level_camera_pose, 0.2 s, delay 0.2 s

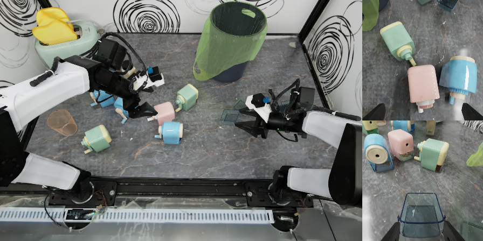R 201 620 359, -82 44 36, 39 -2 92, 53. L -96 569 394, 65 75 11, 19 -1 -98, 92. Camera 703, 0 87 49, 100 0 0
R550655340418544536539498592053 L476642348565575511519499402092

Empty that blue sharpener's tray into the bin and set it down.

R549656337416543533538501593050
